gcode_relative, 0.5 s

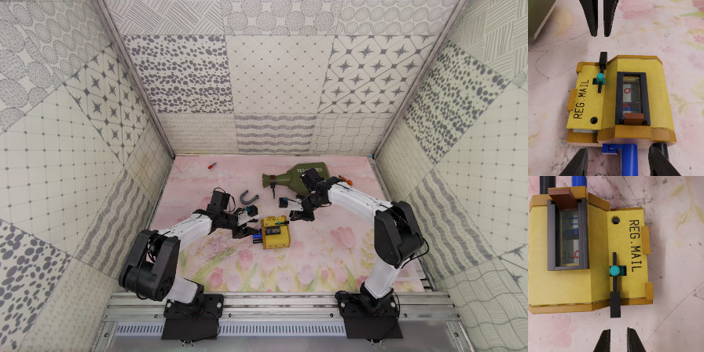R 297 -59 99, -3 50 -87, 100 4 -1, 14. L 256 94 100, 11 -82 -56, -99 -13 -1, 47. Camera -128 62 882, 63 0 -77, 0 -100 0

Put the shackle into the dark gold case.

T1 G91 G1 X-7.9 Y-22.7 Z3.5 A1.0 B5.7 C-14.2 S12.7
T2 G91 G1 X54.7 Y8.1 Z20.8 A11.9 B5.5 C10.2 S21.1
